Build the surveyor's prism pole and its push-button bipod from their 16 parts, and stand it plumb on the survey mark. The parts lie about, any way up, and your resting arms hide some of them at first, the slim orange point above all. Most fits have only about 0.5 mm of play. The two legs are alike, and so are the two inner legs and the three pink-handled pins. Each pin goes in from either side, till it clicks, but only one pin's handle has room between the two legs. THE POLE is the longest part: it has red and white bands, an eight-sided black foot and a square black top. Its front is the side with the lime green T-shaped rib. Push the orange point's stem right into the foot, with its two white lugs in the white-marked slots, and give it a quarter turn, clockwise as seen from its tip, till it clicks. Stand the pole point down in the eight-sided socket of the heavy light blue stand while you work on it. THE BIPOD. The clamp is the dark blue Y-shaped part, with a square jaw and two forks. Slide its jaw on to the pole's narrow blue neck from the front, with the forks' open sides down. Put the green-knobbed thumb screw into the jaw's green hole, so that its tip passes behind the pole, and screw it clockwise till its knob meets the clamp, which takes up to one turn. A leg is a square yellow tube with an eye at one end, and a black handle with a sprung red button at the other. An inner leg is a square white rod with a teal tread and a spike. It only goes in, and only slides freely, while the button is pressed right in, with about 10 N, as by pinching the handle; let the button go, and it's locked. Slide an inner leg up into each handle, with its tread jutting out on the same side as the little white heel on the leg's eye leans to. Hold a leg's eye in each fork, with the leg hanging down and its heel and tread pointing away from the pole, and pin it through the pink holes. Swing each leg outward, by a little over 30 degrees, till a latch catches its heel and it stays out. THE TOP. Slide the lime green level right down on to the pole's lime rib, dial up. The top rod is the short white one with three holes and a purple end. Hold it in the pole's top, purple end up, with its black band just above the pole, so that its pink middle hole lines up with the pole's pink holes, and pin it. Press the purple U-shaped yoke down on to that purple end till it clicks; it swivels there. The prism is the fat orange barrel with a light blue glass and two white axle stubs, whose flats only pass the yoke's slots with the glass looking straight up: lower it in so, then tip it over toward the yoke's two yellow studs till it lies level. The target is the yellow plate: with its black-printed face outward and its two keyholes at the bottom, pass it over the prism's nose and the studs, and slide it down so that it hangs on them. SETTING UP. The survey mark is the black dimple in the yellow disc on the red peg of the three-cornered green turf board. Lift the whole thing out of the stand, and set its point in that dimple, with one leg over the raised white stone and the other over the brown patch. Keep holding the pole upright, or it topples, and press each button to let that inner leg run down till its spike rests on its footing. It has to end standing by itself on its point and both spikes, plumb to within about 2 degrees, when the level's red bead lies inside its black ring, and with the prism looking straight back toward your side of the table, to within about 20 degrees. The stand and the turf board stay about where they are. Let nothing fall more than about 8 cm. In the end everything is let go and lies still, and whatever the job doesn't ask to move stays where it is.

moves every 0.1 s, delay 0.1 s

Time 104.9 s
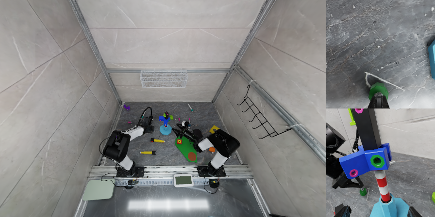C550 R524689357420501559558520579068 L469718367512587547597500476006

R495471499522497494500 L502451499499497495496
R494466498525496493500 L503443498500495491496
R494464497528496492500 L503444493497491486496
R494464497528496492500 L503449489494488482496
